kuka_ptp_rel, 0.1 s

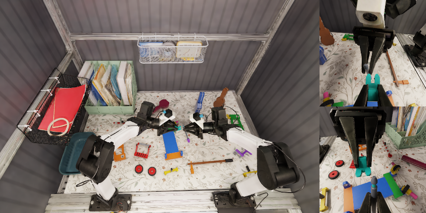R joints 12 89 49 -3 -62 -36, 314 -84 172, 15 94 -31, 98 -17 -5, 7. L joints -28 99 66 -7 59 32, 307 -22 199, -4 -95 -31, -100 2 7, 12. Camera -107 67 894, 63 -1 -78, -2 -100 0

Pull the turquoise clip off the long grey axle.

R: PTP_REL {A1 0.68, A2 0.07, A3 2.11, A4 -4.09, A5 2.85, A6 -1.12}
R: GRIP(0.0)
L: PTP_REL {A1 1.38, A2 0.43, A3 1.33, A4 -4.47, A5 -0.68, A6 4.72}
L: GRIP(0.0)
